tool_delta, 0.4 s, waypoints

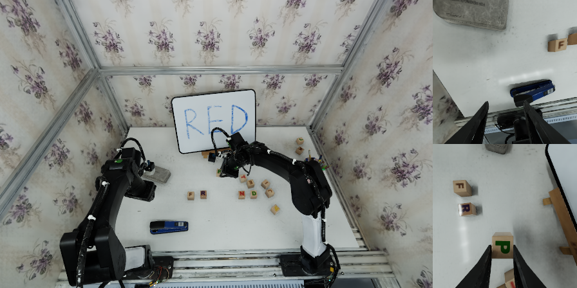R 32 782 499, -50 85 13, 14 -6 99, 29. L -274 736 356, 3 99 12, 98 -1 -21, 53. Camera 875, 1 76 65, 100 -1 0

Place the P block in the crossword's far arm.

R482479548516497488490 L505501499501505504501
